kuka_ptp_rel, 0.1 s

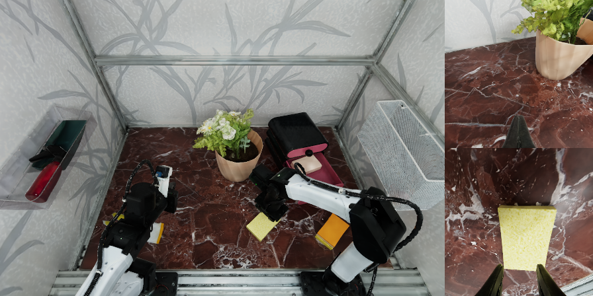R joints 41 95 63 -56 -1 87, 220 -109 75, 3 5 -100, -72 -69 -5, 37. L joints -15 36 28 -17 2 0, 264 224 208, 86 -27 -43, -30 -95 1, 0. Camera -131 57 882, 64 0 -77, 0 -100 0

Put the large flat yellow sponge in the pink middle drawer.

R: PTP_REL {A1 0.06, A2 0.30, A3 -0.04, A4 0.20, A5 -0.02, A6 0.06}
R: GRIP(35.9)
